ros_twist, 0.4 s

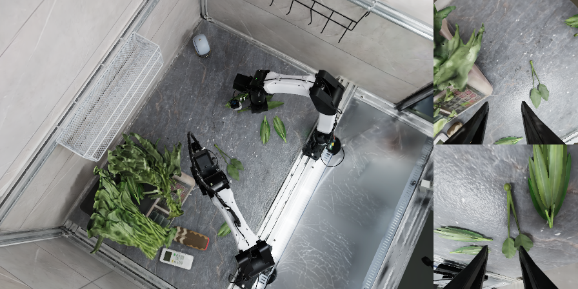R 307 -281 55, -10 -4 -99, 63 -78 -4, 50. L 363 82 162, 34 -18 -92, -57 -82 -5, 53. Camera 235 199 1312, 11 -19 -98, -86 -50 0

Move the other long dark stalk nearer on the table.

right_twist: {linear: {x: 0.003, y: -0.019, z: -0.015}, angular: {x: 0.02, y: 0.01, z: 0.07}}
right_gripper: {position: 0.050}
left_twist: {linear: {x: -0.137, y: -0.149, z: -0.138}, angular: {x: -0.01, y: 0.14, z: 0.22}}
left_gripper: {position: 0.054}
